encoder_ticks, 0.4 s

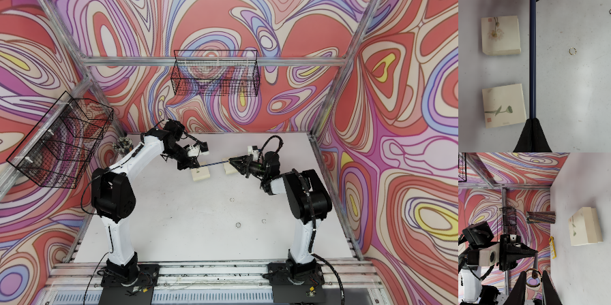R joints 13 112 49 58 -54 86, 416 -76 161, 40 91 -6, -2 -6 -100, 18. L joints -20 116 104 -63 29 58, 397 81 157, 7 -53 -84, -99 -16 2, 5. Camera -120 -60 878, 63 0 -77, -1 -100 0
2193,3318,2604,2704,1431,3021,18,1818,3365,3236,1335,2377,2704,5

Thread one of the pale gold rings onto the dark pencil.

2215,3333,2613,2721,1466,3032,6,1818,3365,3236,1335,2377,2704,0
